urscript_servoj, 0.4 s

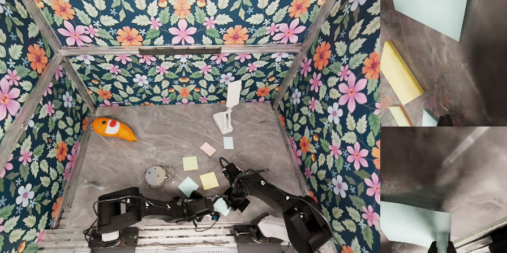R joints 29 73 33 -57 -15 75, 102 -198 38, -23 17 -96, -72 -70 4, 8. L joints -79 107 52 -7 -28 49, 154 -64 21, 54 -32 -78, -66 41 -63, 0. Camera -111 -15 988, 57 -1 -82, -2 -100 0
servoj([0.5106, 1.2707, 0.5751, -0.9899, -0.2683, 1.3117]) # right
rq_move(233) # right
servoj([-1.3772, 1.8607, 0.9001, -0.1223, -0.4828, 0.8590]) # left
rq_move(255) # left

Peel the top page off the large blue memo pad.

servoj([0.4789, 1.1818, 0.5426, -1.0168, -0.2502, 1.2612]) # right
rq_move(174) # right
servoj([-1.3812, 1.8397, 0.9231, -0.0965, -0.5552, 0.8331]) # left
